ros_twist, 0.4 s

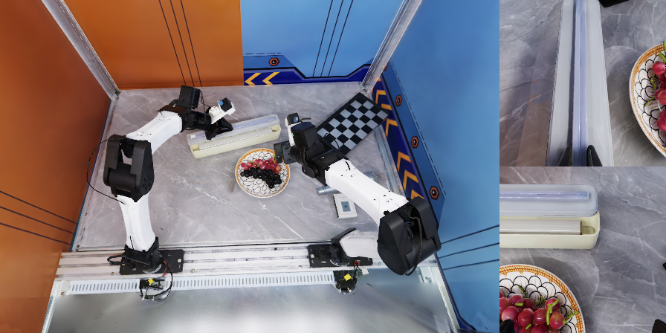R 344 -162 152, 71 18 -68, 25 -97 1, 94. L 447 48 121, 19 -77 -60, -97 -25 1, 11. Camera -130 -19 900, 47 0 -88, -3 -100 -1

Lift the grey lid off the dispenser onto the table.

right_twist: {linear: {x: 0.000, y: 0.000, z: 0.000}, angular: {x: 0.00, y: 0.00, z: 0.00}}
right_gripper: {position: 0.095}
left_twist: {linear: {x: 0.000, y: 0.000, z: 0.001}, angular: {x: 0.00, y: 0.00, z: 0.00}}
left_gripper: {position: 0.000}
